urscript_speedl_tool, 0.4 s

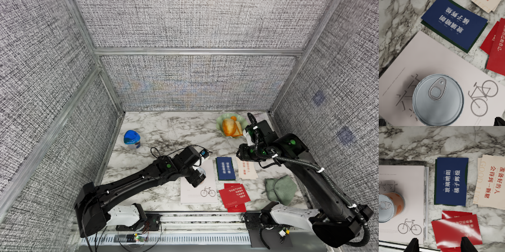R 240 629 353, -22 90 38, 97 22 5, 39. L 38 717 319, 47 81 34, 60 -1 -80, 93. Camera 889, 0 77 64, 100 0 0

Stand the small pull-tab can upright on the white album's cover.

speedl(in_tool([0.000, 0.000, 0.000, 0.00, 0.00, 0.00]), a=5) # right
rq_move(146) # right
speedl(in_tool([-0.003, 0.001, 0.003, -0.01, -0.02, 0.01]), a=5) # left
rq_move(1) # left
